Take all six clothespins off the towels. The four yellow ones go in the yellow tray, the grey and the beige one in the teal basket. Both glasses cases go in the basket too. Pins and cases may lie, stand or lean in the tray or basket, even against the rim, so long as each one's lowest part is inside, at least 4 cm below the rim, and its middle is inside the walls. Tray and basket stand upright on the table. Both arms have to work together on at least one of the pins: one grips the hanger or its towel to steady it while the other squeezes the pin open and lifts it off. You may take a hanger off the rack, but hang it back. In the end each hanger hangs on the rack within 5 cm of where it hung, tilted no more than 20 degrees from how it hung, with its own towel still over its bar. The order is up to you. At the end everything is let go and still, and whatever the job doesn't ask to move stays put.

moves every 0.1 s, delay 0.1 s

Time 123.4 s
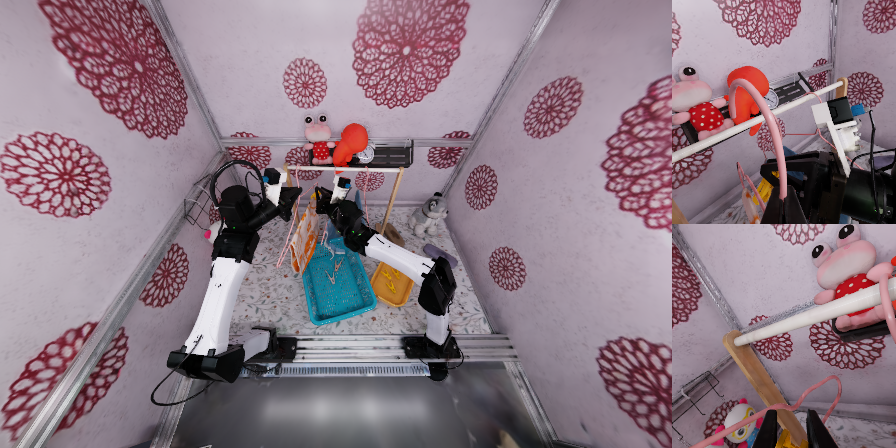C551 R483623387450486585573547550019 L472602363567503574573510433003

R498504501
R498504501
R498504501
R499504501
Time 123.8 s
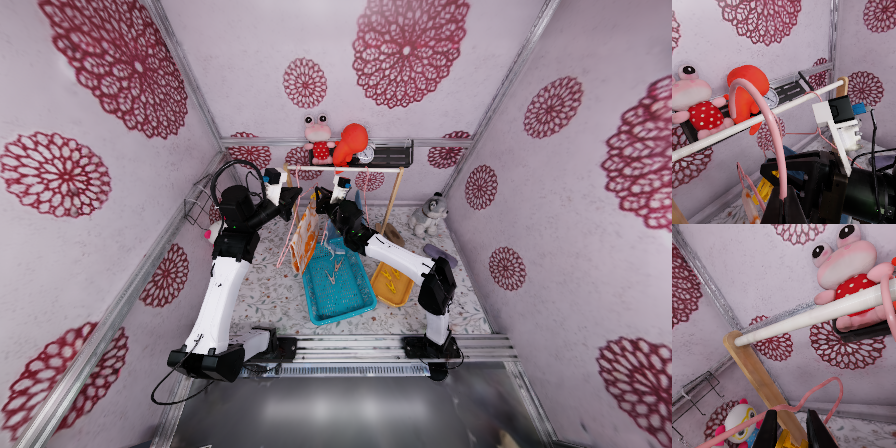C551 R482623387449486585573547551019 L472602364567503574573510433003

R499502501
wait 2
R507498493
R513495486501501501500
R520495477501500500500
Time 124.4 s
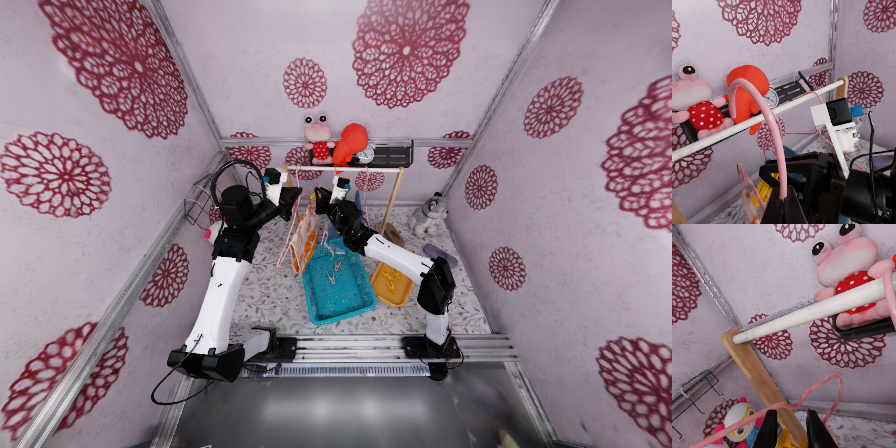C551 R482624388449487585573546550019 L472602364567503574573510433003

R526488469501500500500
R530487458502498498500
R531494452501496496500
R534517444498493490500 L501499499
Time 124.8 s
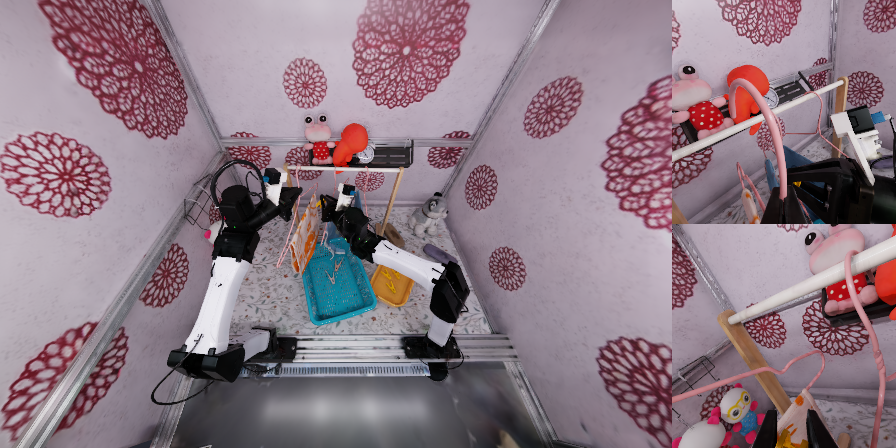C551 R488628380448492585575544550019 L472602364567503574573510433003

R535535440496492485500 L502498498501501500500
R536548437494491482500 L499495502503504500500
R535553435493490480500 L497492506504507499500
R536556436492489479500 L488490518506509498500
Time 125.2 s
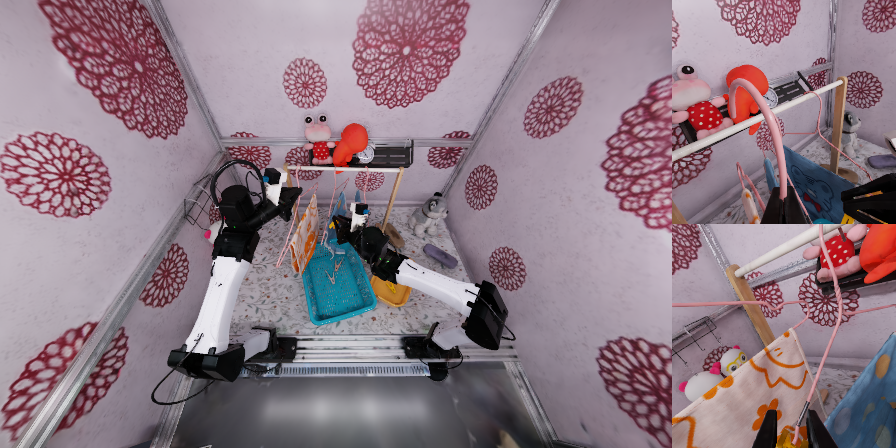C551 R500638362441503581576536554019 L471602364568503573573510432003

R538560437492489477500 L483485525508510498500
R541565440490487475500 L481483531509509498500
R543570441489485473500 L481482534510508498500
R546574446488483471500 L493486535509506499500
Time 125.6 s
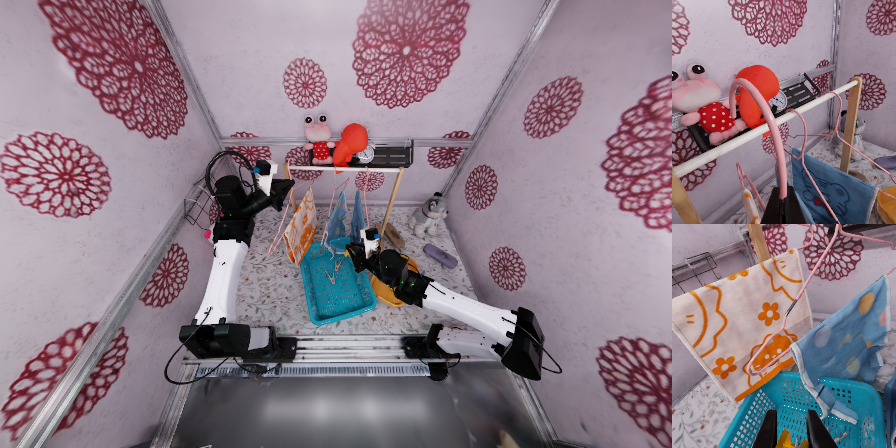C551 R512654343435522573576525561019 L464603376571501570570509429003

R549579450488480469500 L502490537508503499500
R553579462488478467500 L511497532507502500500
R558578472488478466500 L513502528507502500500
R558574486488479467500 L515510520506502500500
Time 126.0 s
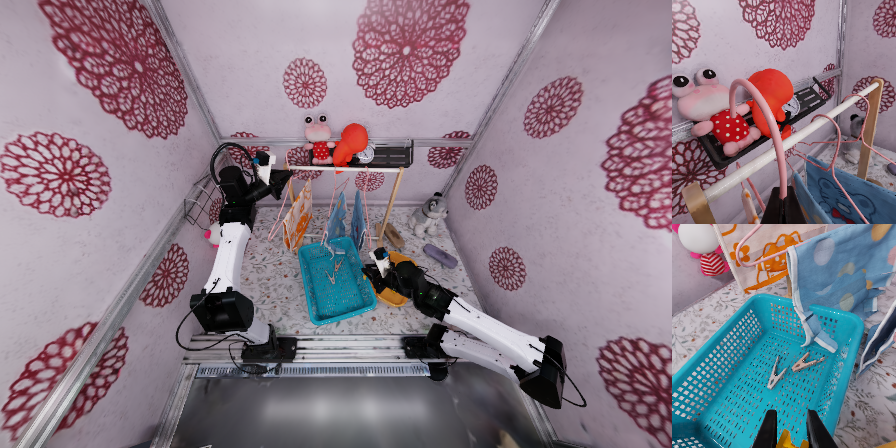C551 R530675332435550557570509571019 L462606391573498568568510427003

R556571493489479469500 L512514516506501500500
R546568502491484475500 L509518513505500500500
R535566507494488480500 L508522514503499500500
R516563505496491488500 L507522515
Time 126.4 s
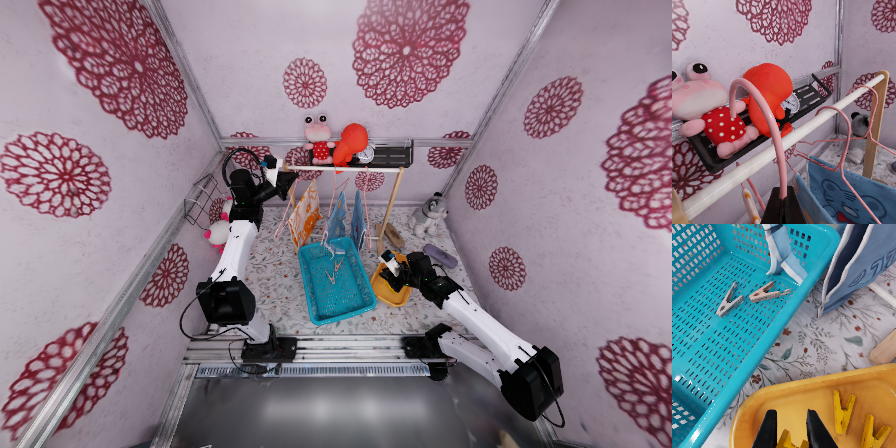C551 R547695337447572545564498577019 L465613395574496567567512426003

R502559506499495495500 L508520515
R496549500498497498500 L507518513
R496540495497498499500 L507516512503500500500
R496520495 L507516509
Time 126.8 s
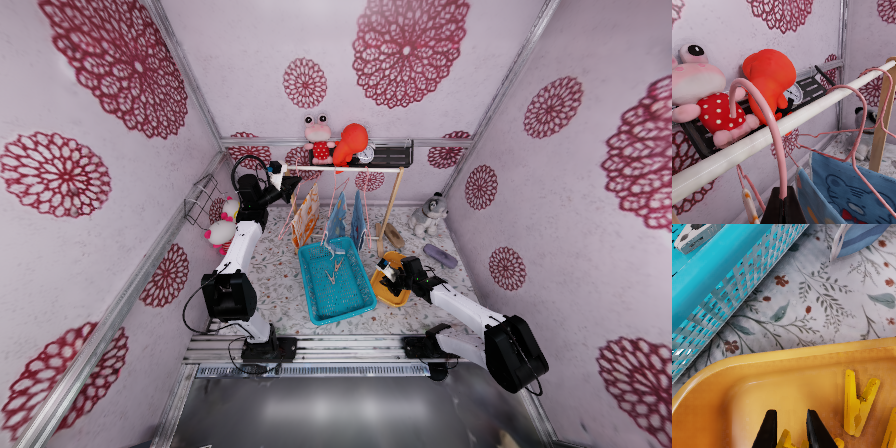C551 R549713337451579538561500579019 L466620399574497567567511426003

R498509496 L506517508
R500503496500500501521 L506519505502500500500
R501504494499500500521 L506519505501500500500
R501505493498500500512 L506513504
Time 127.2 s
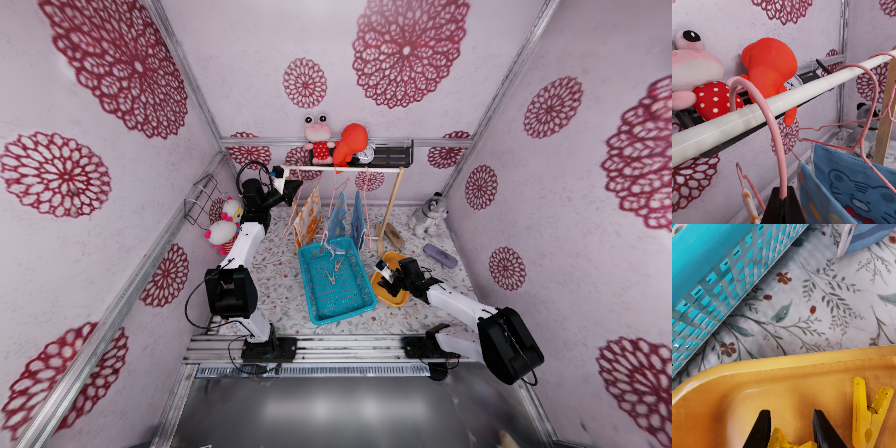C551 R548714337450578539560499580032 L466625400574497567567511426003

R502506492 L506506503
R501505493 L505502501501499500523
R501503494 L505501501501499500523
R500500497 L505502501501499500514
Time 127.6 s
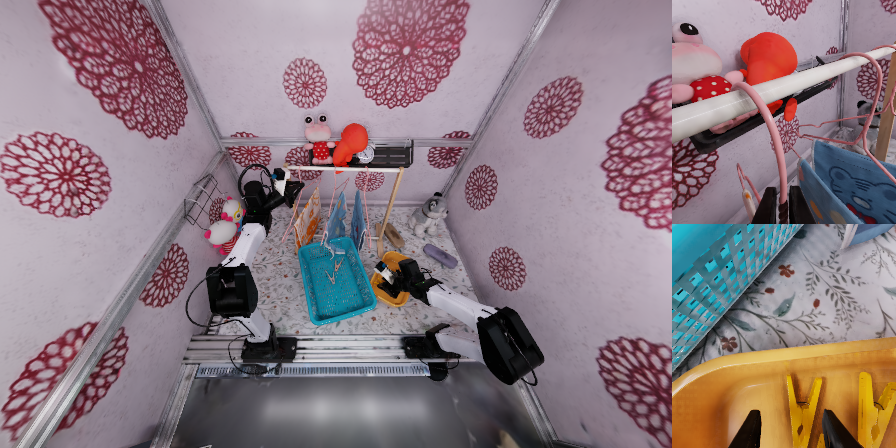C551 R548716336450578538560500580039 L466627401574496567567511426018

R500499498 L504503501
L502504501
R500501498 L500503501
R500501498 L500502500
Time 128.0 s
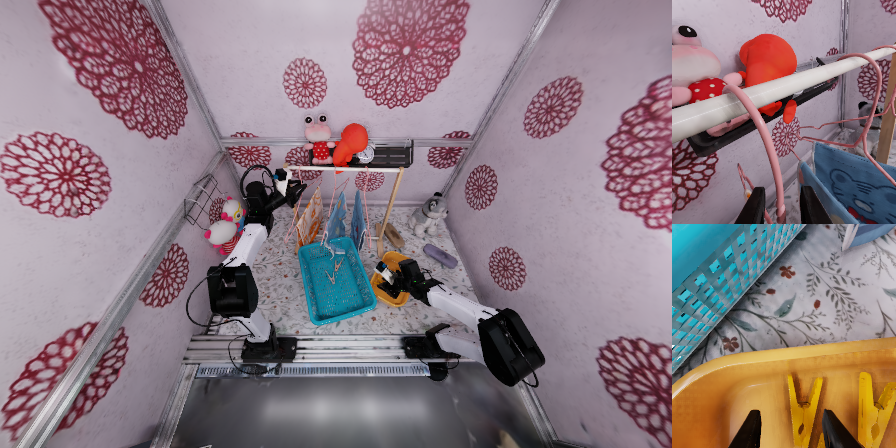C551 R548715336450578538560499580039 L467627401574496567567512427025

R500501498
hold
hold
hold
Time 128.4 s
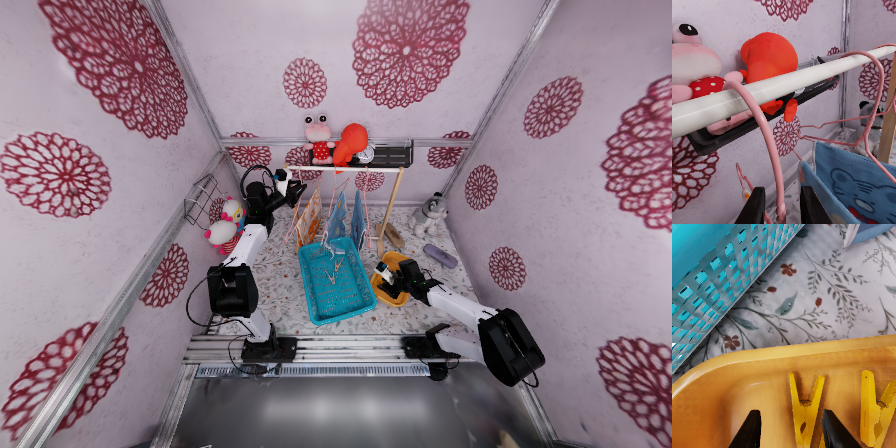C551 R548715336450578537560500580039 L468627401574496567567512427025

hold
hold
R504494492497499499500 L492501490499502500500
R508488483494497497500 L485501481500503500500
R515470494495498498500 L471504469498500500500
